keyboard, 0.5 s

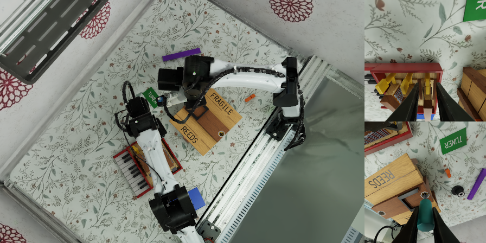R 32 818 235, 0 100 1, -27 0 96, 24. L -111 925 119, 0 100 0, 84 0 54, 32. Camera 985, 0 98 19, 100 0 0

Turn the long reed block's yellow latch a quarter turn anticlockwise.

R> f3 x11 L> x1
